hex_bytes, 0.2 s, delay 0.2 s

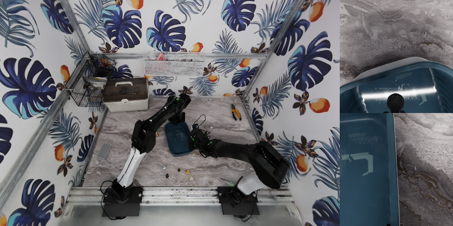R 144 826 426, -20 78 60, 98 12 18, 5. L 44 773 538, 2 98 20, 100 0 -8, 11. Camera 887, 0 78 62, 100 0 0

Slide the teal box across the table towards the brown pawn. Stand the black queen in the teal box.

7F37FC7FB800800800FD37F07F380C8117F7804EF2
